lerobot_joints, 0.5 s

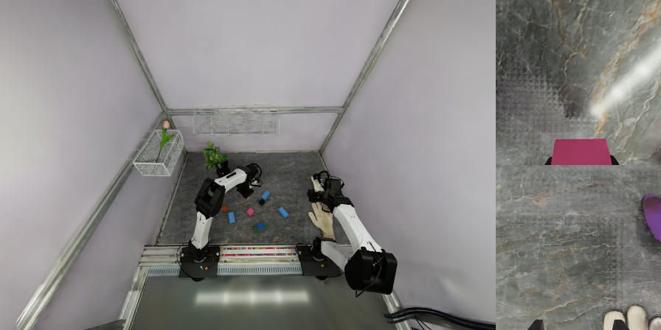R joints -7 60 41 -33 -8 -10, 287 -319 140, 62 6 -78, 9 -100 0, 47. L joints -36 121 93 -63 -1 14, 323 74 49, -2 2 -100, -76 -65 1, 30. Camera -117 55 900, 63 0 -78, -1 -100 0
{"right_j1.pos": -7.0, "right_j2.pos": 59.8, "right_j3.pos": 40.5, "right_j4.pos": -33.0, "right_j5.pos": -7.8, "right_j6.pos": -10.0, "right_grip.pos": 50, "left_j1.pos": -36.4, "left_j2.pos": 121.1, "left_j3.pos": 93.3, "left_j4.pos": -63.3, "left_j5.pos": -1.4, "left_j6.pos": 14.0, "left_grip.pos": 33}

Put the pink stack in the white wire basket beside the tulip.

{"right_j1.pos": -7.0, "right_j2.pos": 59.8, "right_j3.pos": 40.5, "right_j4.pos": -33.0, "right_j5.pos": -7.8, "right_j6.pos": -10.0, "right_grip.pos": 51, "left_j1.pos": -44.8, "left_j2.pos": 110.4, "left_j3.pos": 86.4, "left_j4.pos": -66.5, "left_j5.pos": -1.2, "left_j6.pos": -0.7, "left_grip.pos": 18}
